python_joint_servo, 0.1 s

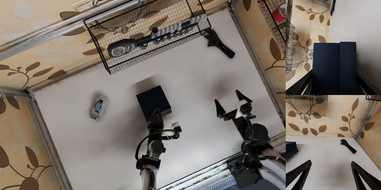R joints 3 73 9 52 4 0, 339 -291 141, 98 0 -21, 0 -100 1, 93. L joints -40 119 43 58 -8 78, 398 8 73, 82 -49 -30, -34 0 -94, 75. Camera 451 61 976, 5 -3 -100, -40 -91 0
right.servo_j([0.061, 1.276, 0.164, 0.907, 0.069, -0.004])
right.gripper.move(0.093)
left.servo_j([-0.694, 2.071, 0.755, 1.019, -0.137, 1.362])
left.gripper.move(0.075)

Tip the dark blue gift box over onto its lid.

left.servo_j([-0.683, 2.028, 0.772, 0.895, -0.109, 1.316])
left.gripper.move(0.093)
